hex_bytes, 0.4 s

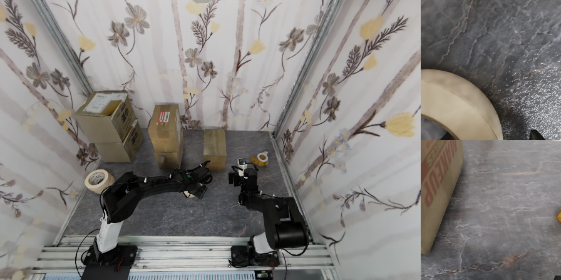R 186 804 491, -9 48 87, 99 -7 14, 95. L -36 862 404, 17 94 29, 87 0 -50, 54. Camera 883, 2 75 67, 100 -3 0

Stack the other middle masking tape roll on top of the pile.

8008008008008008000007FF80A7FE7F08067FD75A
